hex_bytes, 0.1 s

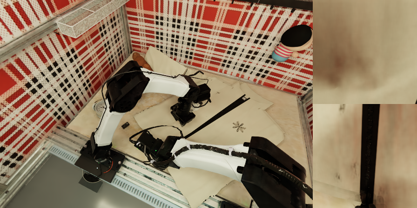R 10 666 231, -6 93 36, 54 34 -77, 9. L 115 654 385, -1 100 -1, 58 0 -82, 40. Camera 700, 0 80 60, 100 0 0

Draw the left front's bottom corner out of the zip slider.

800800800800800800FFF7F980382480080080093E
